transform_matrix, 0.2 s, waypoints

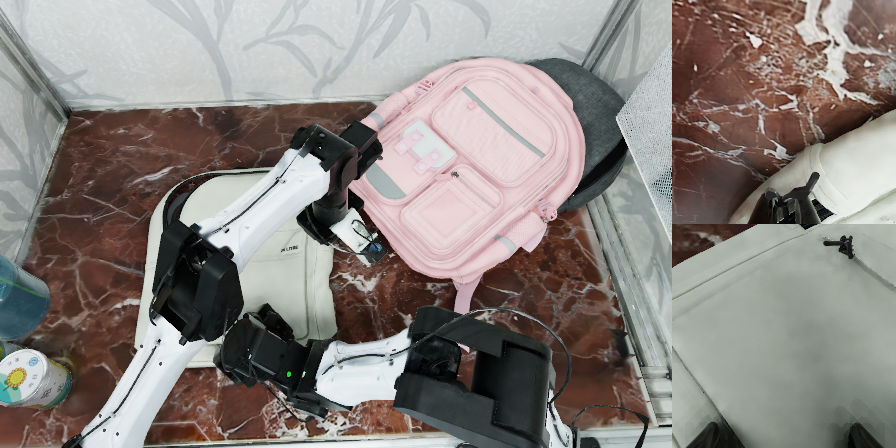R 214 144 30, 51 58 -63, 74 -67 -1, 72. L 386 -20 44, 1 0 -100, -69 72 -1, 12. Camera -7 -26 789, 48 0 -87, -4 -100 -2
right matrix: 0.431 0.742 0.514 0.214 0.459 -0.670 0.583 0.144 0.777 -0.015 -0.630 0.030; gripper: 0.072
left matrix: -0.724 -0.689 0.014 0.386 -0.689 0.724 -0.004 -0.020 -0.008 -0.013 -1.000 0.044; gripper: 0.012

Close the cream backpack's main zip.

right matrix: 0.436 0.743 0.508 0.211 0.480 -0.670 0.567 0.140 0.761 -0.003 -0.649 0.024
left matrix: -0.559 -0.826 0.078 0.418 -0.829 0.556 -0.053 -0.014 0.000 -0.095 -0.996 0.043; gripper: 0.007
